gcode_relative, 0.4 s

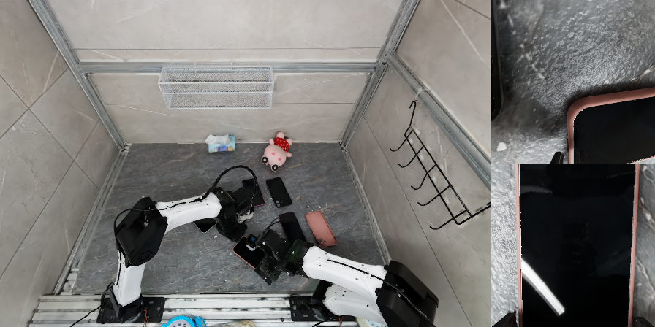R 135 -136 26, 21 27 -94, 78 -62 0, 73. L 222 -26 32, -16 -20 -97, -59 -76 25, 11. Camera -117 -57 888, 64 -1 -77, -1 -100 0

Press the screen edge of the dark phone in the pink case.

T1 G91 G1 X0.0 Y0.0 Z0.0 A0.0 B0.0 C-0.2 S72.7
T2 G91 G1 X-0.3 Y0.1 Z-0.2
